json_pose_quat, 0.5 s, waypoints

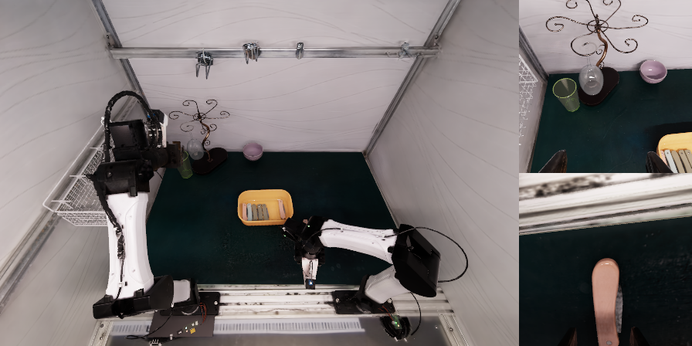R 127 -119 53, -7 -8 -99, 15 99 -9, 37. L 340 325 441, 86 -5 -51, -6 -100 0, 57. Camera -124 68 879, 64 -1 -77, -1 -100 0
{"right": {"position": [0.127, -0.119, 0.053], "rotation": [0.030, -0.074, -0.996, 0.042], "gripper": 0.037}, "left": {"position": [0.340, 0.325, 0.441], "rotation": [0.014, 0.869, -0.028, 0.494], "gripper": 0.057}}

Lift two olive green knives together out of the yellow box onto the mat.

{"right": {"position": [0.126, -0.119, 0.053], "rotation": [0.031, -0.074, -0.996, 0.041], "gripper": 0.038}, "left": {"position": [0.346, 0.199, 0.290], "rotation": [-0.012, 0.945, 0.022, 0.326]}}
